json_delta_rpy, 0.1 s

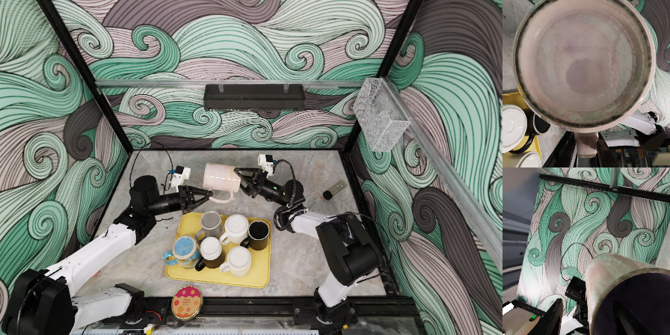R 336 -21 312, 34 90 27, 25 19 -95, 49. L 281 68 275, 32 -94 -13, -23 -21 95, 18. Camera -133 -67 898, 65 0 -76, 0 -100 0

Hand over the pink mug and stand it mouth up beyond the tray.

{"right": {"grip": 0.51}, "left": {"grip": 0.00}}
